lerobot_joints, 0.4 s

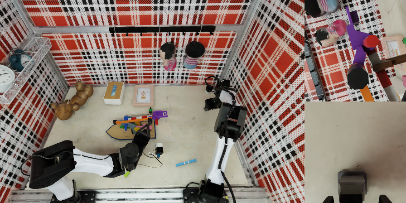R joints -18 135 110 -47 -12 -31, 515 -444 42, 36 8 -93, 24 -97 1, 44. L joints -68 96 36 52 -48 100, 269 -34 185, 94 -34 -10, 0 27 -96, 42. Camera -133 -64 879, 64 0 -77, -1 -100 -1
{"right_j1.pos": -18.1, "right_j2.pos": 134.7, "right_j3.pos": 110.5, "right_j4.pos": -46.8, "right_j5.pos": -11.9, "right_j6.pos": -31.1, "right_grip.pos": 47, "left_j1.pos": -68.1, "left_j2.pos": 96.4, "left_j3.pos": 36.5, "left_j4.pos": 52.4, "left_j5.pos": -48.2, "left_j6.pos": 99.7, "left_grip.pos": 45}

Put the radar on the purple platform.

{"right_j1.pos": -17.3, "right_j2.pos": 135.5, "right_j3.pos": 109.4, "right_j4.pos": -44.9, "right_j5.pos": -11.9, "right_j6.pos": -30.6, "right_grip.pos": 46, "left_j1.pos": -68.1, "left_j2.pos": 96.4, "left_j3.pos": 36.5, "left_j4.pos": 52.4, "left_j5.pos": -48.2, "left_j6.pos": 99.7, "left_grip.pos": 45}
